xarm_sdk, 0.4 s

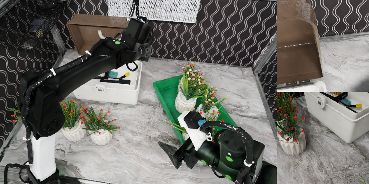R 160 -92 242, 56 74 -37, 80 -60 0, 100. L 507 52 260, 84 -8 -54, -12 -99 -4, 46. Camera -75 -21 720, 61 9 -79, 14 -99 0
right.set_servo_cartesian([160.5, -92.5, 242.3, 179.9, -68.4, 53.0])
right.set_gripper_position(848)
left.set_servo_cartesian([507.4, 51.7, 259.6, -175.8, -57.2, -10.2])
left.set_gripper_position(390)

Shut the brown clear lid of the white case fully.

right.set_servo_cartesian([160.4, -92.4, 242.6, 180.0, -68.5, 52.9])
right.set_gripper_position(850)
left.set_servo_cartesian([561.8, 52.2, 266.5, -178.9, -60.3, -0.1])
left.set_gripper_position(379)
